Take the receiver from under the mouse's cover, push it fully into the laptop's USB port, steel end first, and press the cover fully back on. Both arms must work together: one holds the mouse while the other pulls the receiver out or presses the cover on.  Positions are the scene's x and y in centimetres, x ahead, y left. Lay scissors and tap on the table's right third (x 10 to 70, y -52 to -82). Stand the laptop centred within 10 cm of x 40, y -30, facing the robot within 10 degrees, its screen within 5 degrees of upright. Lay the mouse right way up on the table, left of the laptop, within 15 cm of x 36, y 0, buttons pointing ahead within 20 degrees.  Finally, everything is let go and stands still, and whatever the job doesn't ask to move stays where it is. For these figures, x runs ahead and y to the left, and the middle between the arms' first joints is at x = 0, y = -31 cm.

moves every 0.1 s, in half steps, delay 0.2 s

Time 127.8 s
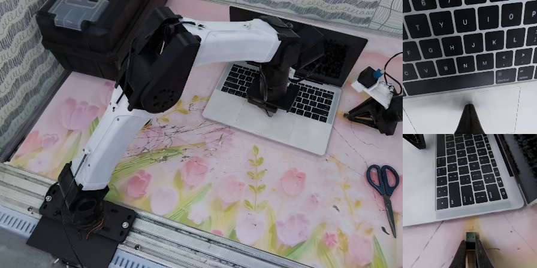C557 R584672372438571533552506585014 L536672372510599505587494451000

R508482542509504495490 L482576491493500511500
R505490539509502497490 L482576491494500513500
R500498532508502497490 L482576491494500513500
R498504526506500498490 L482576491494500513500
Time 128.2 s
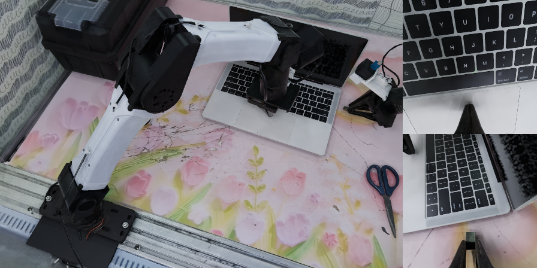C557 R584670376440572535554504584014 L536672372510599505587494451000

R500506523506500498490 L482576491494500513500
R500506523506500498490 L482576491494500513500
R501506523508500497490 L482576491494500513500
R501504523508500499490 L482576491494500513500
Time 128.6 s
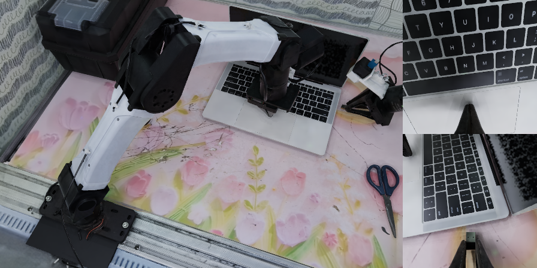C557 R583671377441572535554504584014 L536672372510599505587494451000

R503504520506500500490 L482576491494500513500
R504504518 L482576491494500513500
R503502516 L482576491494500513500
R501500516506500500490 L482576491494500513500
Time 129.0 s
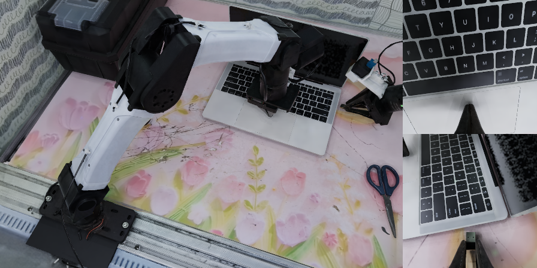C557 R583671377441572535554504584014 L536672372510599505587494451000

R502498518506500500490 L482576491494500513500
R503498516506500500490 L482576491494500513500
R502498512 L482576491493500511500
R500496506 L482576491494500513500
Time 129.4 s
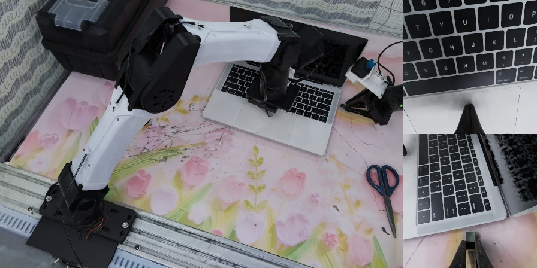C557 R584672379441572536555502584014 L536672372510599505587494451000

R499498504 L482576491494500513500
R499498503 L482576491494500513500
L482576491494500513500
L482576491494500513500
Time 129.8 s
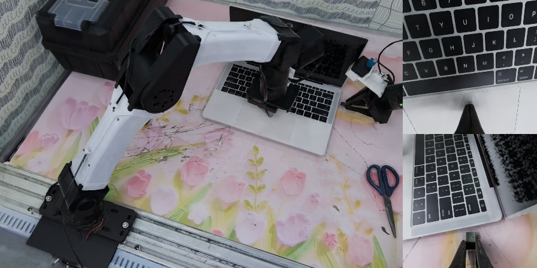C557 R584672380441572537555501584014 L536672372510599505587494451000

L482576491494500513500
L482576491494500513500
L482576491494500513500
R496500499 L482576491494500513500
R494502500 L482576491493500511500
R490502501 L482576491494500513500
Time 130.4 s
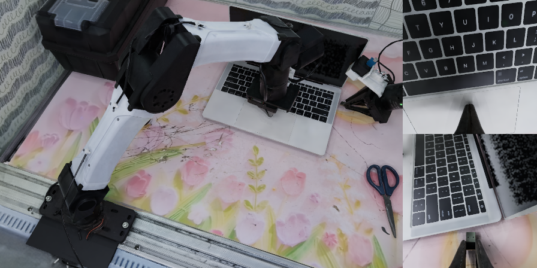C557 R584671380441571537554501584014 L536672372510599505587494451000

R490504501502500499490 L482576491494500513500
R488504502 L482576491494500513500
R486506503 L482576491494500513500
R488506502 L482576491494500513500
R491506499 L482576491494500513500
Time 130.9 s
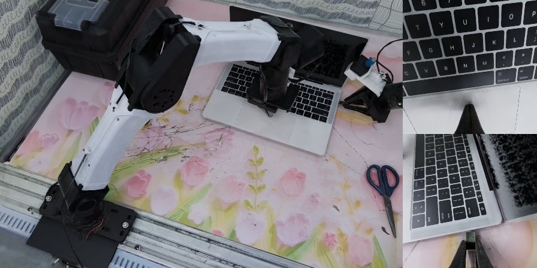C557 R583671380441571538554500584014 L536672372510599505587494451000

R493506498 L482576491493500511500
R493506498 L482576491493500511500
R493506498 L482576491494500513500
R493506498 L482576491494500513500
R493504498 L482576491494500513500
R493504498 L482576491494500513500
R490502495 L482576491494500513500
R489498491 L482576491493500511500
R485496488 L482576491494500513500
R485492486500498500490 L482576491494500513500
R482490483 L482576491494500513500
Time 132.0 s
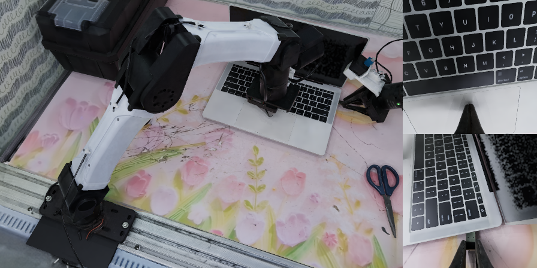C557 R583671380441571539555500583014 L536672372510599505587494451000

R478486480501496502490 L482576491494500513500
R480486479 L482576491494500513500
R480486479 L482576491494500513500
R481486481 L482576491494500513500
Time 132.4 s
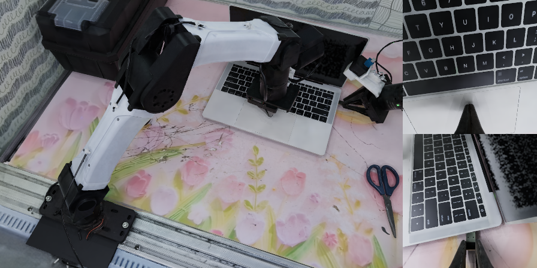C557 R583671380442570540556499583014 L536672372510599505587494451000

R481486481 L482576491493500511500
R481486481 L482576491493500511500
R481486481 L482576491494500513500
R482486483 L482576491494500513500
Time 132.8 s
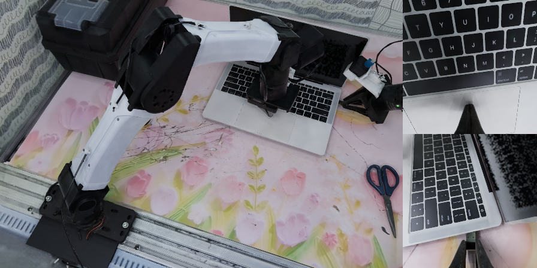C557 R583671380442570541556498583014 L536672372510599505587494451000

R482488483497496503490 L482576491494500513500
R482488483496496506490 L482576491494500513500
R482488483496496506490 L482576491494500513500
R482488483496496506490 L482576491494500513500
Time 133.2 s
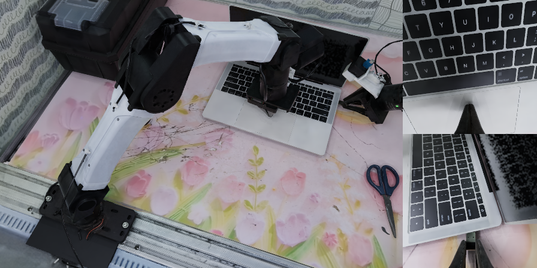C557 R583671380443571541556496583014 L536672372510599505587494451000

R482488485496496508490 L482576491494500513500
R482488485494496508490 L482576491493500511500
R482488485494496508490 L482576491494500513500
R482488485494496508490 L482576491494500513500
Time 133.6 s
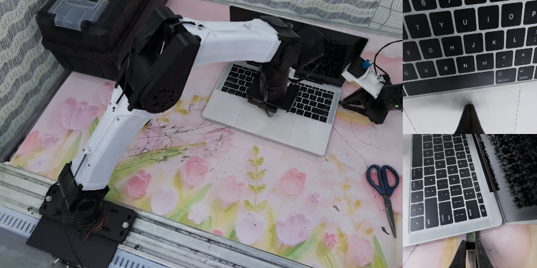C557 R582671380444572541556496583014 L536672372510599505587494451000

R482488485494496508490 L482576491494500513500
R482488485494496508490 L482576491494500513500
R482488483496496508490 L482576491494500513500
R482488483496496508490 L482576491494500513500
R482488483496496508490 L482576491494500513500
R482488483495496510490 L482576491493500511500
R482488483495496510490 L482576491494500513500
R482488483495496510490 L482576491494500513500
R482488483495496510490 L482576491494500513500
R482488483495496510490 L482576491494500513500
R482488485495496510490 L482576491494500513500
R482488485495496510490 L482576491493500511500
R482488485495496510490 L482576491493500511500
R482488485495496510490 L482576491494500513500
R482490489497494510490 L482576491494500513500
R479490494498492511490 L482576491494500513500
R478490497498490511490 L482576491493500511500
R475490502498488513490 L482576491494500513500
R474492505500484519490 L482576491494500513500
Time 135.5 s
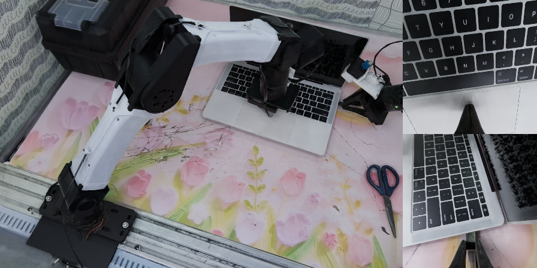C557 R582671379444572541555496583014 L536672372510599505587494451000

R473494509506482525490 L483576493496500512500
R472498510511478532490 L483576493496500512500
R472500510513476538490 L483576493496500512500
R470502510515476539490 L483576493496500512500
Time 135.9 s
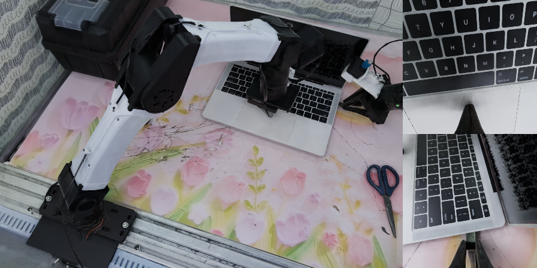C557 R582671379441572538552497585014 L536672372510599504587494451000

R468502511515476539490 L483576493496500512500
R466504512517476538490 L483576493496500512500
R466506512517476538490 L483576493496500512500
R462508513516478535490 L483576493496500512500
